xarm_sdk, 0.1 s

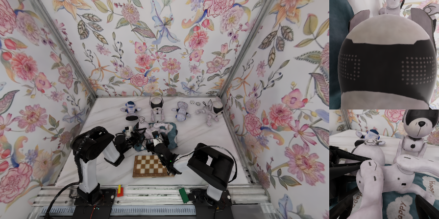R 305 7 86, 87 40 -30, 42 -91 2, 95. L 354 76 68, 71 -69 -14, 12 -7 99, 59. Camera -52 -59 796, 64 0 -77, 0 -100 0
right.set_servo_cartesian([305.0, 7.4, 86.1, 175.7, -72.7, 29.2])
right.set_gripper_position(839)
left.set_servo_cartesian([354.1, 76.4, 67.8, 98.0, 1.8, 46.3])
left.set_gripper_position(522)

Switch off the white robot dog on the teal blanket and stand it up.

right.set_servo_cartesian([305.8, 10.1, 88.5, 177.3, -73.1, 28.0])
right.set_gripper_position(850)
left.set_gripper_position(159)
